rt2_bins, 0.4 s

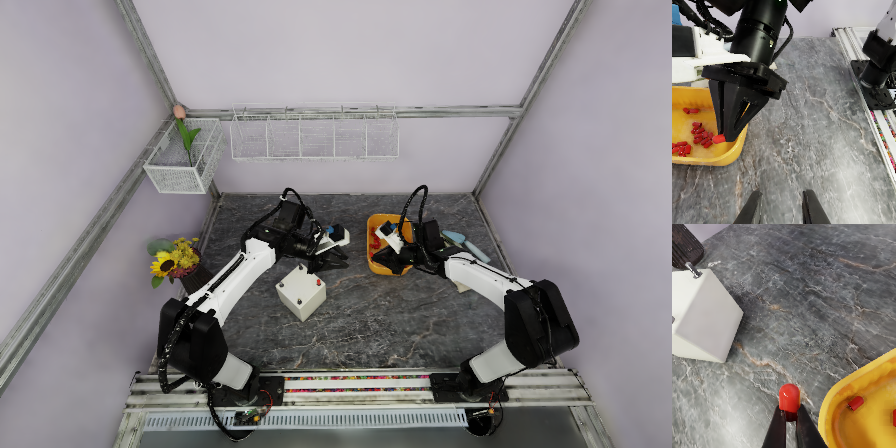R 337 -72 137, 29 79 -55, 84 -48 -26, 8. L 267 37 235, -4 -87 -49, -100 4 1, 22. Camera -124 60 877, 63 -1 -78, -2 -100 0

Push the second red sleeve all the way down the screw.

0 101 146 138 161 97 161 245 128 128 128 128 128 128 194
